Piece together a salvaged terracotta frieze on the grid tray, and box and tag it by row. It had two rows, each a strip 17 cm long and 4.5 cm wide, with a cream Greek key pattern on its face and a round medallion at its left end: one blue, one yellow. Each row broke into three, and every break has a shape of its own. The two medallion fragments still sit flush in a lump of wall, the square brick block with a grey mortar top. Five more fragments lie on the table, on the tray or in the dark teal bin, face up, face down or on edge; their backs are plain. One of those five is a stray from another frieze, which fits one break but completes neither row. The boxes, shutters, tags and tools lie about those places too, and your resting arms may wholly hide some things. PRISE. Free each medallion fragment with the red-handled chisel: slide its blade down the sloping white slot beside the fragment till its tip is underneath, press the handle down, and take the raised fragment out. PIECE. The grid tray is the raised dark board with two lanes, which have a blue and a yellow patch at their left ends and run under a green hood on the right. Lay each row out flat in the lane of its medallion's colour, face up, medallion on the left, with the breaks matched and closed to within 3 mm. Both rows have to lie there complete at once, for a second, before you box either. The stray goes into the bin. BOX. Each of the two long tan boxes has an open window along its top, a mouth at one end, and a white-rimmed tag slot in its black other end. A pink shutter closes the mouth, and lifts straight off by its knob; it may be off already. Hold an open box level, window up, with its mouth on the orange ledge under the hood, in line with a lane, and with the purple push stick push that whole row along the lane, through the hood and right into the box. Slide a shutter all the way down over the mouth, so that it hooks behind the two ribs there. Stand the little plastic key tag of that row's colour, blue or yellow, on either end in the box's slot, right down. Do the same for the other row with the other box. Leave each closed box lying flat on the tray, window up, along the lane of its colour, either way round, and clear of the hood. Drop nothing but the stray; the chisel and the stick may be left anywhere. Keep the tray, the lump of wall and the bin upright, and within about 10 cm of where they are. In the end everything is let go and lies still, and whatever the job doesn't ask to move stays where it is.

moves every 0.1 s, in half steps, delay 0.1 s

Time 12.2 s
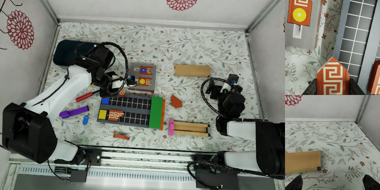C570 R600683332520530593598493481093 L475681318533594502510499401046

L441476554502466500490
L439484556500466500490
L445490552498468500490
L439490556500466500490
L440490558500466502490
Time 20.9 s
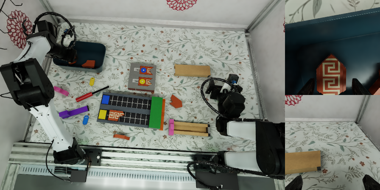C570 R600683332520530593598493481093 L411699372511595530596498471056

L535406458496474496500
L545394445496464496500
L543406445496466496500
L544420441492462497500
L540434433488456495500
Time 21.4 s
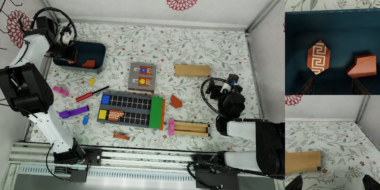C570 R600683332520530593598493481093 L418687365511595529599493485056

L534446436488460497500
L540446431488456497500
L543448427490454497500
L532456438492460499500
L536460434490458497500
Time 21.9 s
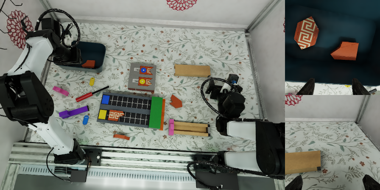C570 R600683332520530593598493481093 L427683353510597522599488508056

L538462433490454497500
L530470440490460499500
L536466434490458497500
L538466429490454497500
L528470438490462499500
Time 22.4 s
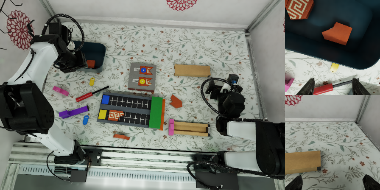C570 R600683332520530593598493481093 L434681343510598517594485530056

L534468434490458499500
L536470430488454499500
L528476434488460499500
L534472430488458499500
L535474426488454499500
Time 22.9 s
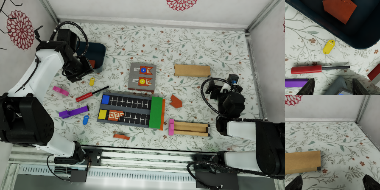C570 R600683332520530593598493481093 L442679333510599513585485550056

L526478434488462499500
L531476428488460499505
L533476426486454497505
L540478413484450495500
L546474409484448495500
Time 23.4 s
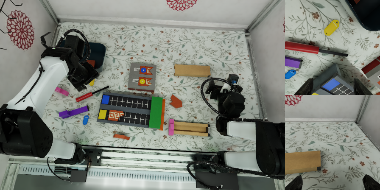C570 R600683332520530593598493481093 L450677322511599508572486568061

L542476413484448495500
L541478415482448495500
L537488417482450495500
L533494420482452495500
L529500424484454495500
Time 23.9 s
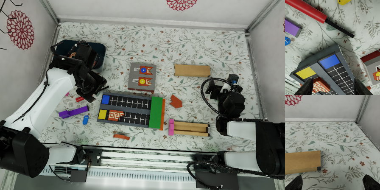C570 R600683332520530593598493481093 L460676310514599504552489585061

L530504430484456497500
L526506436486460497500
L526508440488462497500
L523506448490464497500
L523504452492466497500
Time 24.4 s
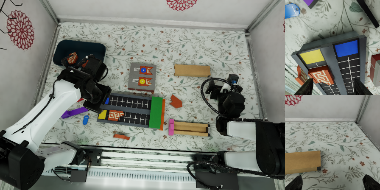C570 R600683332520530593598493481093 L466679299516599499534495594061

L514500467494474498500
L510500469494476498500
L508500471494478500500
L508500469494482500500
L506500472496484500500
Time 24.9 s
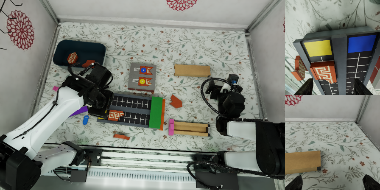C570 R600683332520530593598493481093 L470681295519598498523498597061

L504502474496486500500
L502502474496486500500
L501500478496488500500
L501500480496490502500
L501502480498490502500
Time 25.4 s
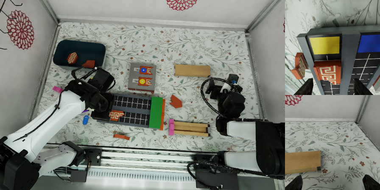C570 R600683332520530593598493481093 L471683293520598498517499599061

L501502478496492502500
L497498480496492502500
L497494486498494502500
L495492486
L495492484
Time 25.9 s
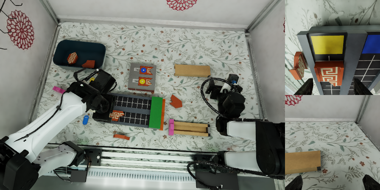C570 R600683332520530593598493481093 L472684292520598498515499599061

L493492484
L493492484
L493494486
L493498488
L491502491
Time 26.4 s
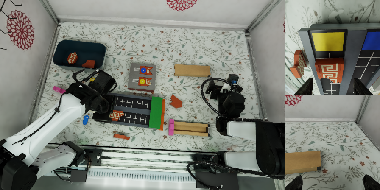C570 R600683332520530593598493481093 L472683291521598499514498599061

L494502494
L496502496
hold
hold
hold
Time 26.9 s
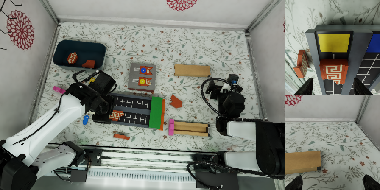C570 R600683332520530593598493481093 L472683290520598497513500599061

L500508502
L500516502
L502522504
L505524508
L507524512
L507526512
L507518512
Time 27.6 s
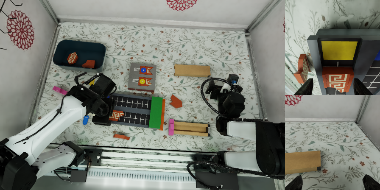C570 R600683332520530593598493481093 L471687289519598496513501599061

L507512512
L507508512
L505506510
L505506508
L502506506
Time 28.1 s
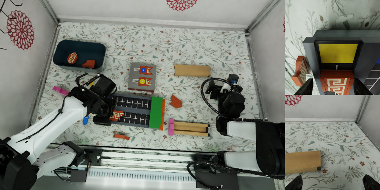C570 R600683332520530593598493481093 L471689289519598497513501599061

L502504504502500500485
L502502502502500500485
L502500500500500500475
L502498500500500500483
L502498500500500500485
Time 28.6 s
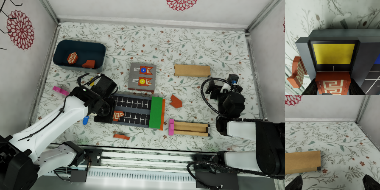C570 R600683332520530593598493481093 L472689290520598498514499599046

L502498500500500500485
L502498500500500500485
hold
L500488500
L500476500
L500466500
L500458500
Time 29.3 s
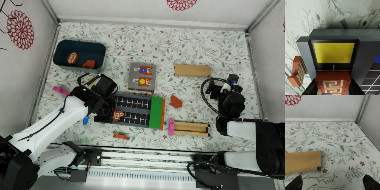C570 R600683332520530593598493481093 L472688290519598498514500599046

L506456502500512498490
L510456501500524498490
L516464503502540496490
L518478501500550498490
L518488499498556498490
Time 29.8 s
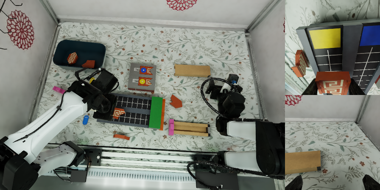C570 R600683332520530593598493481093 L474682292519598497526498597046

L522490499498560496490
L524490502500562494490
L524490502499562492490
L524490502499562492490
L524490500499562492490
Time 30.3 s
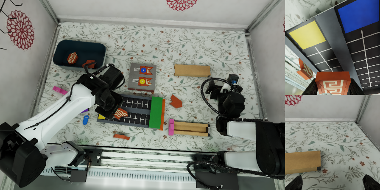C570 R600683332520530593598493481093 L477682293516598489556500583046

L526490500499562492490
L524490500500562494490
L524490502498562494490
L522490503498562494490
L520492501498562494490
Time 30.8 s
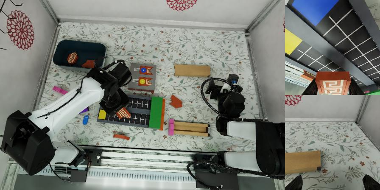C570 R600683332520530593598493481093 L482682294513598484581499558046

L520492499498562494490
L520492499498562494490
L520492501498562494490
L518492503498562494490
L516492503498562494490
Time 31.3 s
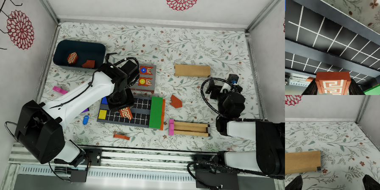C570 R600683332520530593598493481093 L486682295509597479595497530046

L516492503498562496490
L516492503498562496490
L514492503498562496490
L512492503500562498490
L512492503500562498490
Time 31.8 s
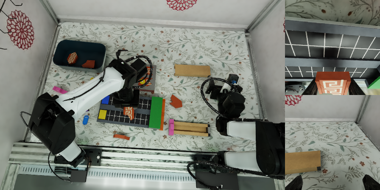C570 R600683332520530593598493481093 L491682297504597476599494492046

L512494503500562498490
L512494505498562498490
L510494505498560500490
L510494505498562500490
L510494505498562500490
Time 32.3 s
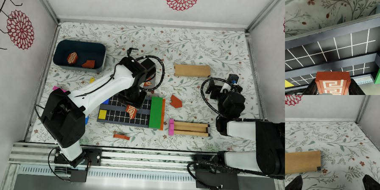C570 R600683332520530593598493481093 L495682298497597476590492458046

L510494505498562498490
L510494505498562498490
L510494505498562500490
L510494505498562500490
L510494507498562500490
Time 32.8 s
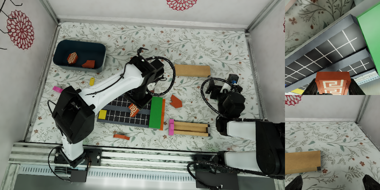C570 R600683332520530593598493481093 L499682299491597478573491432046

L510494507498560500490
L510494507498560500490
L510494507498562500490
L510494507500562498490
L511496509504562496490
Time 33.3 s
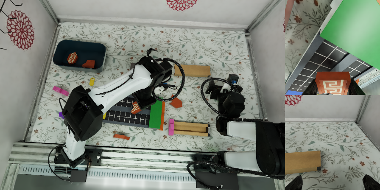C570 R600683332520530593598493481093 L503682301486598483545491411046

L513496509502560496490
L517496513502560496490
L519498515502558496490
L517500515502556498490
L513500513502548500490
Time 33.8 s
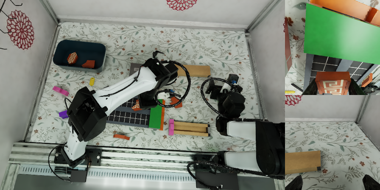C570 R600683332520530593598493481093 L506682302484598489513491401046

L513504513500540500490
L511508511498536502490
L509508509498530504490
L505504508498522502490
L500498506498514502490
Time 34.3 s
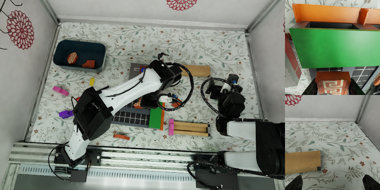C570 R600683332520530593598493481093 L509684303481598492492490401046

L498494504498510500490
L498494504500506500490
L496496504
L496496502
L498496502
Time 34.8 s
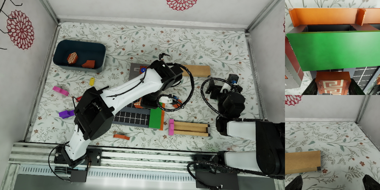C570 R600683332520530593598493481093 L509684303481598493488490401046

hold
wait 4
L496510502
L494518504498498502490
L496518504
L494524504
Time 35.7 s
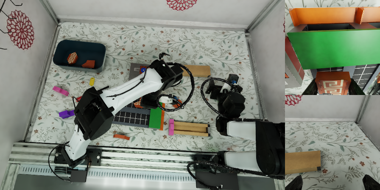C570 R600683332520530593598493481093 L509684303480598492487490401046

L494526504
L494524506
L496518506
L496514506
L496512506
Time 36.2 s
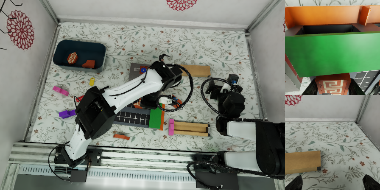C570 R600683332520530593598493481093 L509687303479598492487489401046

L496512504
L497510508
L497510512
L497510510
L499508508
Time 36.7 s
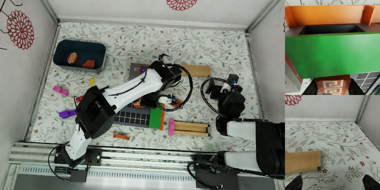C570 R600683332520530593598493481093 L508688304479597492487489401046

L502506502512500497490
L504508498524502496490
L504504498524500494490
L504500500518498495490
L504498504510496495490
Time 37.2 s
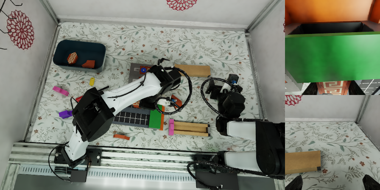C570 R600683332520530593598493481093 L507689304478598500485497401046

L506496502506496496490
L506496502506496494514
L506496502506496494514
L506496502504496496512
L506490504504498496500
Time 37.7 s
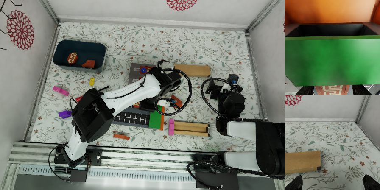C570 R600683332520530593598493481093 L508690304479598501487498401058

L504490502
L502490502
L502490500
L500492498
L500494498
